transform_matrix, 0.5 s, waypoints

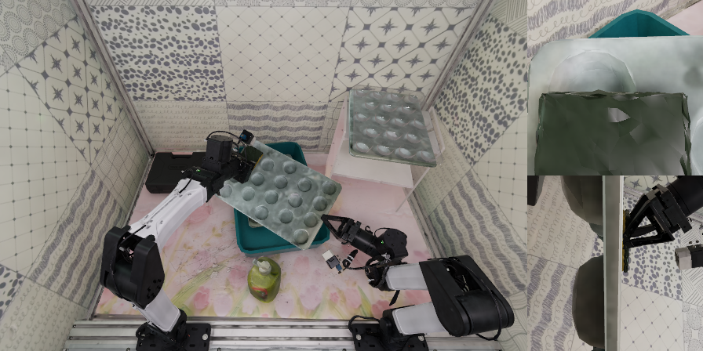R 278 -133 199, 54 84 9, -35 12 93, 4. L 458 109 257, 75 -41 -53, -54 -83 -13, 51. Camera -119 55 884, 64 0 -77, 0 -100 0
right matrix: -0.766 -0.351 0.539 0.278 0.533 0.121 0.837 -0.133 -0.359 0.929 0.094 0.199; gripper: 0.004
left matrix: 0.386 -0.540 0.748 0.458 -0.378 -0.832 -0.406 0.109 0.842 -0.126 -0.525 0.257; gripper: 0.051

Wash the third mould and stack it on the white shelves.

right matrix: -0.727 -0.422 0.542 0.278 0.550 0.115 0.827 -0.135 -0.411 0.899 0.149 0.215; gripper: 0.000
left matrix: 0.355 -0.521 0.776 0.398 -0.378 -0.839 -0.390 0.163 0.855 -0.155 -0.495 0.236; gripper: 0.047
